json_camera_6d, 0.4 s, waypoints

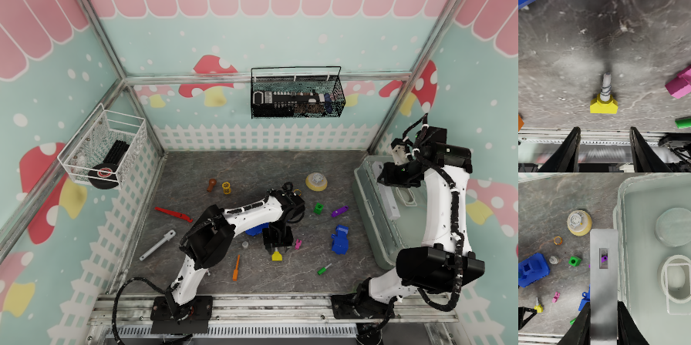R 415 25 733, -8 22 97, 99 12 5, 24. L 68 288 825, 4 82 57, 100 -8 5, 48. Camera 883, 0 -63 -78
{"right": {"position": [0.415, 0.025, 0.733], "rotation": [0.104, -0.967, 0.231, 0.991, 0.119, 0.053], "gripper": 0.024}, "left": {"position": [0.068, 0.288, 0.825], "rotation": [-0.085, -0.562, 0.823, 0.995, -0.083, 0.046], "gripper": 0.048}}

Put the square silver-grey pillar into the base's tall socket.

{"right": {"position": [0.351, 0.044, 0.737], "rotation": [0.080, -0.971, 0.223, 0.977, 0.121, 0.174], "gripper": 0.011}, "left": {"position": [0.046, 0.253, 0.794], "rotation": [-0.094, -0.698, 0.710, 0.990, -0.144, -0.010], "gripper": 0.048}}
